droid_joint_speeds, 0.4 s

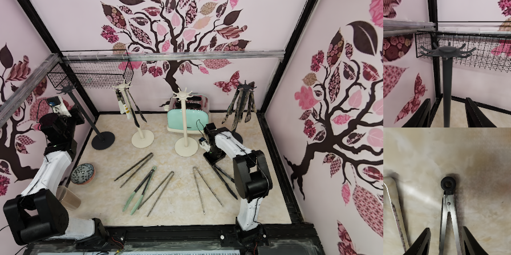R joints 16 107 78 -60 0 -18, 332 -203 63, 3 1 -100, 56 -83 1, 41. L joints 17 84 64 18 1 -1, 460 439 355, 96 27 -1, 27 -96 0, 45. Camera -108 -95 883, 64 0 -77, -2 -100 -2

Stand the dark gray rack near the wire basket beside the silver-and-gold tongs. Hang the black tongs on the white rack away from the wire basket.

[-0.01, 0.02, 0.00, 0.00, 0.00, 0.00, 0.54, 0.00, 0.00, 0.00, 0.00, 0.00, 0.00, 0.51]
